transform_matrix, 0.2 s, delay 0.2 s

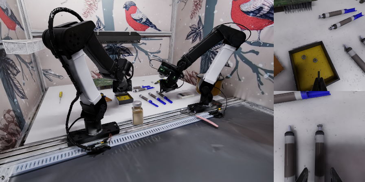R 217 -170 47, 61 -2 -79, -4 -100 -1, 36. L 238 92 82, 68 -35 -64, -39 -91 9, 3. Camera -511 336 390, 85 -37 -37, -40 -92 0
right matrix: 0.790 -0.037 0.612 0.217 -0.035 -0.999 -0.016 -0.170 0.612 -0.009 -0.791 0.047; gripper: 0.036
left matrix: 0.616 -0.395 0.681 0.238 -0.195 -0.915 -0.354 0.092 0.763 0.085 -0.641 0.082; gripper: 0.003

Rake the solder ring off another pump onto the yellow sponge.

right matrix: 0.793 -0.046 0.608 0.220 -0.036 -0.999 -0.028 -0.171 0.609 0.000 -0.793 0.027; gripper: 0.037
left matrix: 0.617 -0.395 0.681 0.238 -0.195 -0.915 -0.353 0.092 0.763 0.085 -0.641 0.082; gripper: 0.000
